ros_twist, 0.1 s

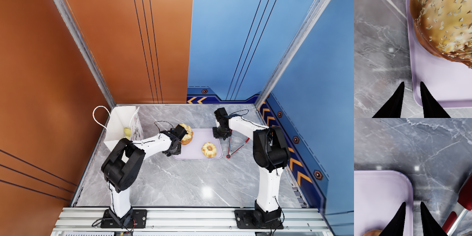R 442 -208 19, 24 -5 -97, 2 -100 6, 30. L 336 94 24, 29 1 -96, -4 -100 -2, 29. Camera -54 60 793, 64 1 -76, 1 -100 0

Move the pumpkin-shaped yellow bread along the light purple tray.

right_twist: {linear: {x: -0.058, y: 0.054, z: 0.097}, angular: {x: 0.06, y: -0.02, z: 0.37}}
right_gripper: {position: 0.069}
left_twist: {linear: {x: 0.080, y: 0.005, z: 0.045}, angular: {x: -0.20, y: 0.10, z: -0.98}}
left_gripper: {position: 0.066}
